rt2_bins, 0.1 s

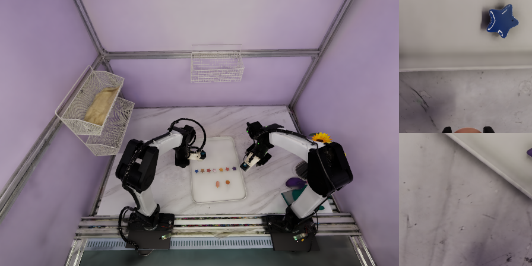R 271 -184 72, -1 0 -100, 74 67 -1, 35. L 265 180 54, -3 2 -100, -100 -9 3, 20. Camera -154 78 861, 61 2 -79, 2 -100 -1

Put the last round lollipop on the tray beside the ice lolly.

0 130 124 128 128 128 117 143 125 124 128 128 128 143 209
